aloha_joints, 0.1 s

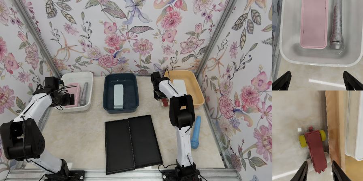R joints 13 129 107 -53 24 9, 491 -266 70, 30 -35 -89, -6 -93 35, 42. L joints 9 93 74 -42 -1 0, 392 370 148, 46 9 -88, 16 -99 -2, 92. Camera -138 -58 888, 64 -1 -77, -1 -100 1
[0.155, 1.631, 1.284, -0.738, -0.010, 0.001, 0.99, 0.221, 2.259, 1.859, -0.932, 0.422, 0.161, 0.45]

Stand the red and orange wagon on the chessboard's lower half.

[0.156, 1.626, 1.284, -0.726, 0.005, -0.008, 1.00, 0.221, 2.259, 1.859, -0.933, 0.420, 0.161, 0.46]
